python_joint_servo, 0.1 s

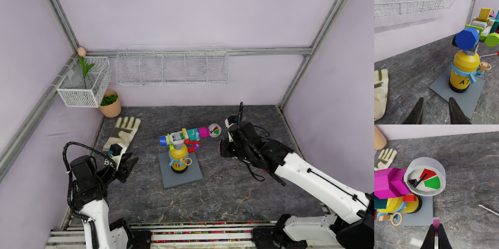R joints 43 74 70 -41 13 30, 295 -87 256, 65 30 -70, 19 -95 -23, 7. L joints 29 44 31 -23 59 32, 255 272 231, 76 -58 -29, -61 -79 -1, 30. Camera -110 67 878, 63 -2 -77, -2 -100 0
right.servo_j([0.744, 1.293, 1.217, -0.709, 0.227, 0.524])
right.gripper.move(0.007)
left.servo_j([0.499, 0.763, 0.549, -0.394, 1.038, 0.555])
left.gripper.move(0.030)

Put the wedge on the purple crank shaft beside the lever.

right.servo_j([0.862, 1.225, 1.061, -0.253, 0.378, 0.702])
right.gripper.move(0.000)
